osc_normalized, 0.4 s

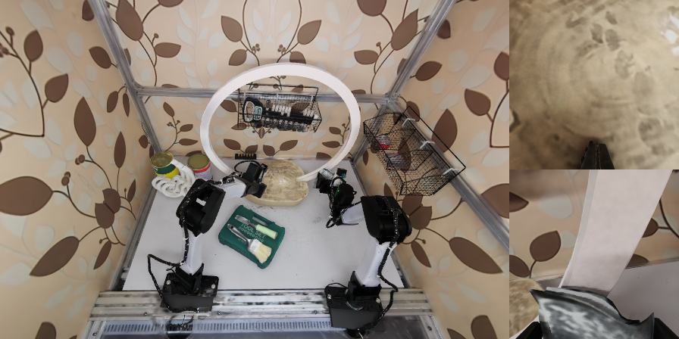R 494 -250 137, 99 10 -10, 8 -98 -16, 78. L 436 76 75, 55 -30 -78, -48 -88 0, 0. Camera -176 90 909, 66 1 -75, 7 -100 4

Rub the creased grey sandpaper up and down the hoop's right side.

[-0.002, -0.002, -0.007, 0.000, 0.000, 0.000, -0.57, 0.000, 0.000, 0.000, 0.000, 0.000, 0.000, 1.00]
